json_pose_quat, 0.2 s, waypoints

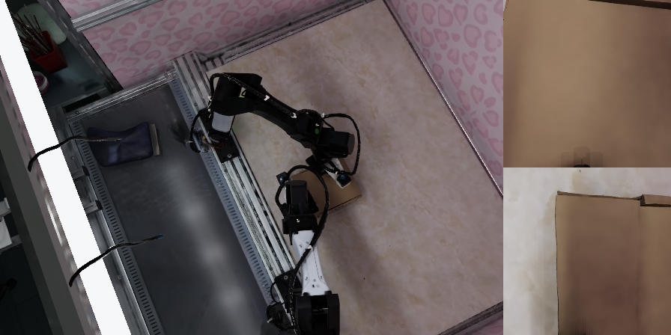R 138 -23 66, 30 31 -90, 95 -1 31, 0. L 265 16 63, 15 -49 -86, -98 -16 -8, 0. Camera -79 -133 1386, 9 20 -98, 91 -42 0
{"right": {"position": [0.138, -0.023, 0.066], "rotation": [0.003, 0.675, 0.704, 0.220], "gripper": 0.000}, "left": {"position": [0.265, 0.016, 0.063], "rotation": [0.140, 0.729, -0.632, 0.224], "gripper": 0.000}}

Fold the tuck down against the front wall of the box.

{"right": {"position": [0.138, -0.024, 0.065], "rotation": [0.004, 0.675, 0.704, 0.221]}, "left": {"position": [0.259, 0.024, 0.050], "rotation": [0.133, 0.736, -0.632, 0.203]}}
